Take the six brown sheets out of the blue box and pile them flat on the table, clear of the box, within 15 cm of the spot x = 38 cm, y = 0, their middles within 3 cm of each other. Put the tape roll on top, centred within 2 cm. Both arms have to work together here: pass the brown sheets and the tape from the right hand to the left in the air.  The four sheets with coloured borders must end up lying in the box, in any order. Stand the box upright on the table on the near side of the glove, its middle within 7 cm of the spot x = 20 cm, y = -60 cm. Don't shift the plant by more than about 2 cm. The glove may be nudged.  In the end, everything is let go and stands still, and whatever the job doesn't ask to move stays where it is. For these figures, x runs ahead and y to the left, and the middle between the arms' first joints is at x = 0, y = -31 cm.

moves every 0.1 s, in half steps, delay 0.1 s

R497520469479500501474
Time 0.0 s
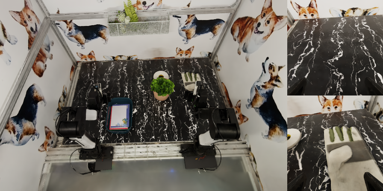C559 R579724392503544590600507494093 L421726393494543590600505504093

R494540438460500502474
R488512393449504500486
R483484363442508498500
R459456351447512496500
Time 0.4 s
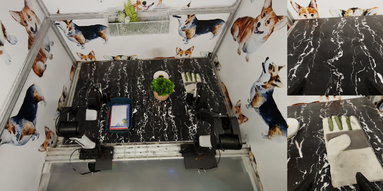C559 R578724384503555583600506492067 L421726393494543590600505504093

R442450351451516495500
R415474359449514496500
R407488371451516495500
R388498390452514497500
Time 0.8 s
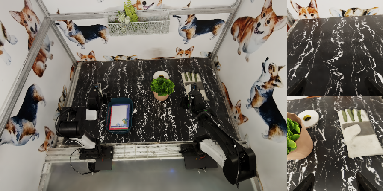C559 R560709366498566575600506497067 L421726393494543590600505504093

R378502407452514499500
R369508425454514498500
R362506439457512499500
R359504455459510498500
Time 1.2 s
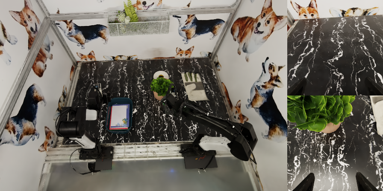C559 R533710353495583556600505502067 L421726393494543590600505504093

R352502464457508499500
R351506473454504496500
R352510474452502492500
R361510482454498492500
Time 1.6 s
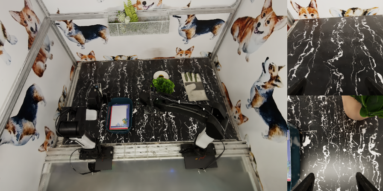C559 R504709351494592538600506501067 L421726393494543590600505504093

R367510486456496491500
R392508498468496495500
R415504506480498497500
R466506496487500494500
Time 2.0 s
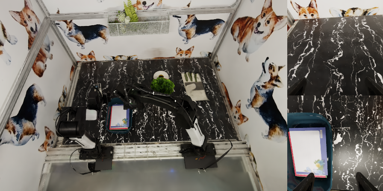C559 R478710355489597524599511502067 L421726393494543590600505504093

R497504486493500492500
R518508480493500488500
R516506481494500489500
R513506484495500491500
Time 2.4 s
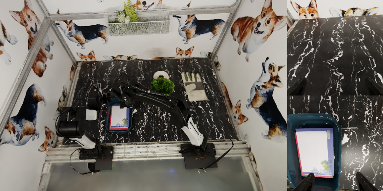C559 R474710356489597521599511502067 L421726393494543590600505504093

R510504486495500493500
R507504489498500494500
R504502492
R501504497
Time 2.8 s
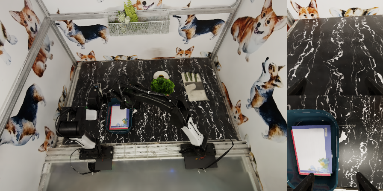C559 R475710354491598520600508502067 L421726393494543590600505504093

hold
R501502504
R501502504
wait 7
R489510504502504506500 L502504493494502500460
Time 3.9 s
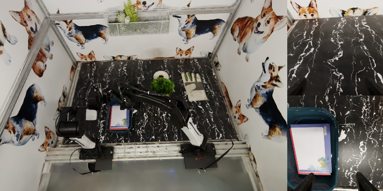C559 R475710354492598519600508502067 L421726393494543590600505504093

R474520505506508511500 L501510487487502500460
R468550501504508511500 L499492481487504499464
R464572496504506511500 L497468480489504500485
R473592491504502509500 L493442486496502500492
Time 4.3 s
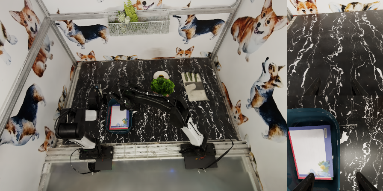C559 R474716354492598520600509499067 L422727391495548588600505503044

R478600493503500507500 L487428494500500500500
R493584494501500502500 L486432503504500500500
R502562495500500500500 L488442507509498501500
R500534496 L491466505
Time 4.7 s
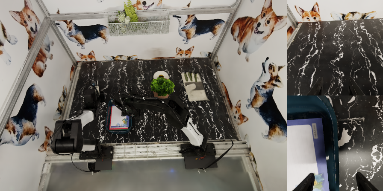C559 R474731352493598519600507499067 L420716390494545589600505504040

R499518496 L496480506
R493504498501500502460 L494482507
R495504498501500502460 L495480508
R497504497500500500460 L495480508
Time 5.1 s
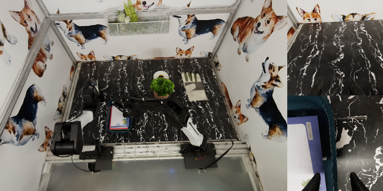C559 R475734352494598519600507499038 L420715390494545589600505504040

R497504497500500500473 L495478508
R499504496500500500483 L496480508
R499504496 L498486505
R501504497 L501494502
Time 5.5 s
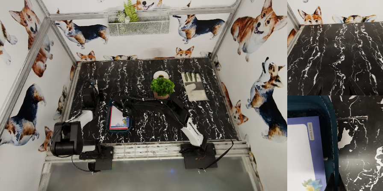C559 R474734352493598520600508498003 L419713391494544590600505505040

R501504497
R501504497
R501504497
R502504499
R502504499
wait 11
R509492495498500494499
R518482491496500491499
R515462490499500496499
R517442489500502500499
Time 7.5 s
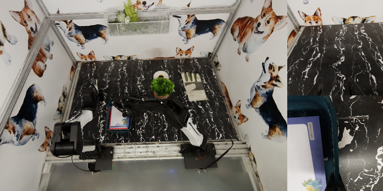C559 R474734352493598520600507498003 L419712391494543590600505504040

R541438474502502506499
R566436458504504509499
R607436443504502509499
R621440442502502512499
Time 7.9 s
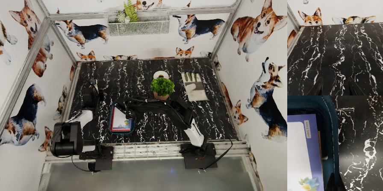C559 R483733347496598519600505498003 L419712391494543590600505504040

R632446448502500512499
R636450453502500512499
R635454467500498513499
R636456475499496513499
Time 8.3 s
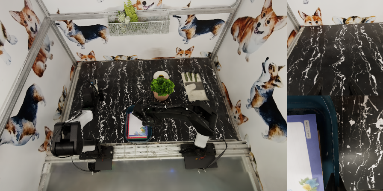C559 R509731335501598517600500498003 L419712391494543590600505504040

R635460490499496513499
R636464492499492513499
R632468500499488515499
R630472505499484515499
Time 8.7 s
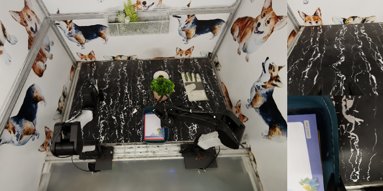C559 R535729332500599515600500496003 L419712391494543590600505504040

R621472521506480517499
R613472534511476517499
R616472546515474516499
R617472556518474513499
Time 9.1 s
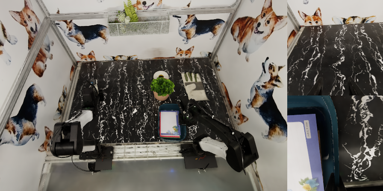C559 R560728336498599514600503491003 L419712391494543590600505504040

R619476562519476510499
R617476572522478507499
R589478573525482504499
R569480577530488500499
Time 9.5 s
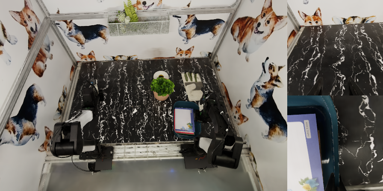C559 R583730340496599510599506485003 L419712391494543590600505504040

R532490563530486500499
R514500550526490501499
R499504530520492503499
R492506512513494506499
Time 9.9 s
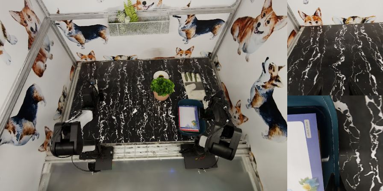C559 R589733345496599515599506490003 L419712391494543590600505504040

R494498507508496505499
R497492503505498502499
R499492503
R499492503
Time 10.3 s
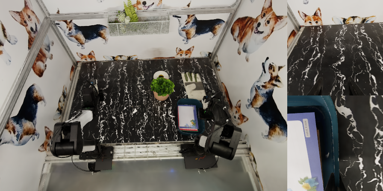C559 R588734346494598518599508491003 L419712391494543590600505504040

R499492503505500502539
R498492501505500502539
R500488504507500502525
R502482510509498501500
R494466496501498504500
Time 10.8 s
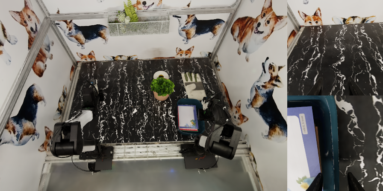C559 R588735345494599516599508491040 L419712391494543590600505504040

R487454482494498507500
R492424495500500504500
R497404510504502500500
R484420519506510493518
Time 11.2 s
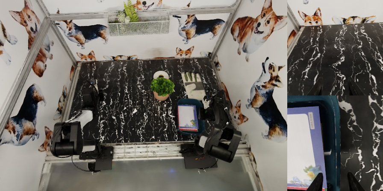C559 R588728344493599516599508491040 L419712391494543590600505504040

R465446520504518488518
R425478517501514485510
R403488521501512485500
R420488521504508488500
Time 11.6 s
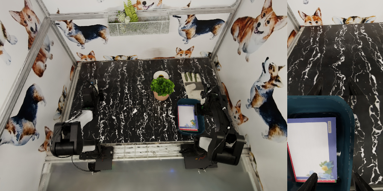C559 R579721347497598517600504494058 L419712391494543590600505504040

R448488520504508492500
R483490517505514496500
R497490516505512496500
R501490515505508496500
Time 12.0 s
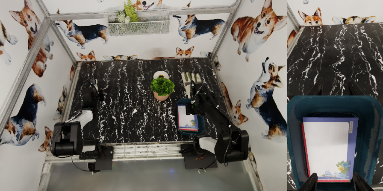C559 R570720348500599516600501495058 L419712391494543590600505504040

R501490515505506496500
R501490515506504498500
R499490513506504498500
R500492511
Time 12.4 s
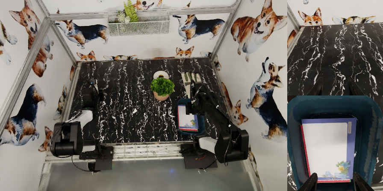C559 R570720349501599517600500492058 L419712391494543590600505504040

R499496509
R500498506
R500500504
hold
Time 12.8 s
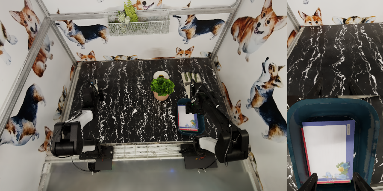C559 R570719350502598518600499491058 L419712391494543590600505504040

hold
hold
hold
hold
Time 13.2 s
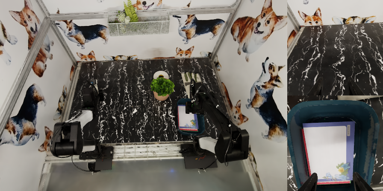C559 R570719350502598519600499491058 L419712391494543590600505504040

R495510515507498502500
R490520531514500503500
R487556533511498502500
R487590522507496502500
R493602503500498500500
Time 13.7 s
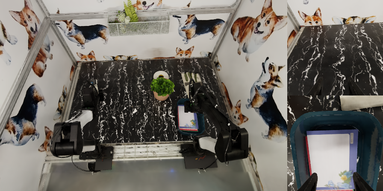C559 R568723353501597523600501492058 L419712391494543590600505504040

R497590493497498499500
R499558492497500499500
R502538489496500500500
R506532476491500499500
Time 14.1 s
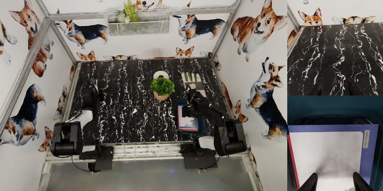C559 R568736352501598520600500494058 L419712391494543590600505504040

R509538460484500497500
R508534459482500498500
R508532459482500498500
R508530459482500498496
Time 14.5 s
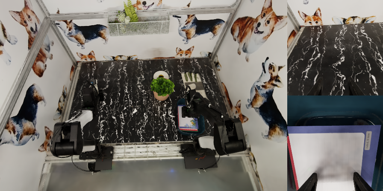C559 R567737352501598520600500494058 L419712391494543590600505504040

R509530460482500498500
R509530460482500498489
R508530459484500497491
R508528459484500497480
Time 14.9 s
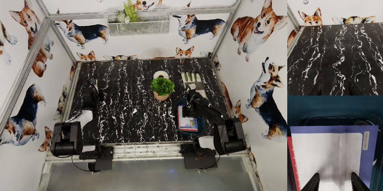C559 R567737352501598521600500494049 L419712391494543590600505504040

R508528459482500498484
R510528458482500498461
R509528456482500496469
R509528456482500496488
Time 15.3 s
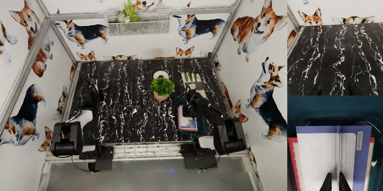C559 R567737353501598521600500494008 L419712391494543590600505504040

R507526457482500498500
R507526457482500498500
R507526457482500498500
R507526457482500498499
R507526457482500498499
R507526457482500498499
R507526457482500498499
R506510464485500499499
R505496473489500500499
R508480459482500498499
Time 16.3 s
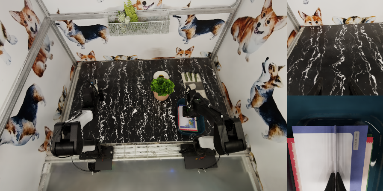C559 R568737353502598521600500493002 L419712391494543590600505504040

R510468447478498498499
R511428449480498499499
R509392460487496500499
R522384490504488505499
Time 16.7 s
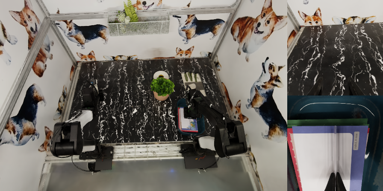C559 R569731347503599513600497494002 L419712391494543590600505504040

R541400506512482508499
R594444495507482506499
R630472488503478503499
R668492493507482497499
